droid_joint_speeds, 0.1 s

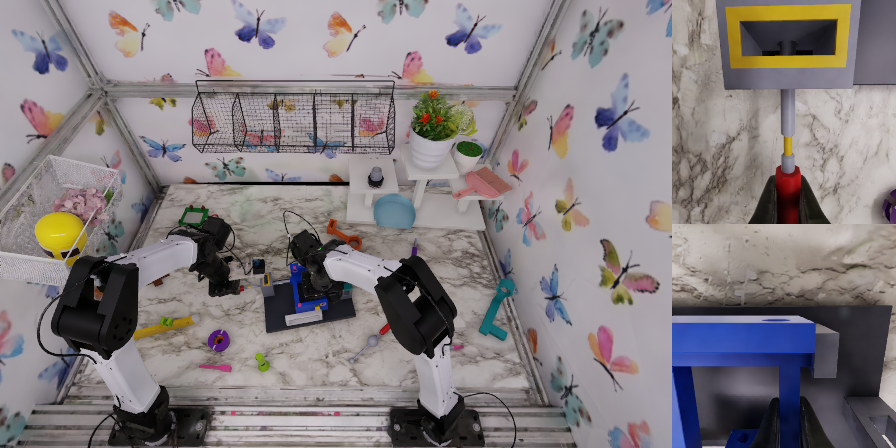R joints 42 115 81 -44 8 29, 324 -43 51, 24 5 -97, 19 -98 0, 12. L joints -13 105 67 -45 11 64, 324 196 50, 7 -22 -97, -98 -20 -3, 15. Camera -125 -75 881, 63 -1 -77, 0 -100 1

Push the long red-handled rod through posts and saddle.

[0.00, 0.00, 0.00, 0.00, 0.00, 0.00, 1.00, -0.05, 0.04, 0.06, -0.01, -0.03, -0.06, 0.87]
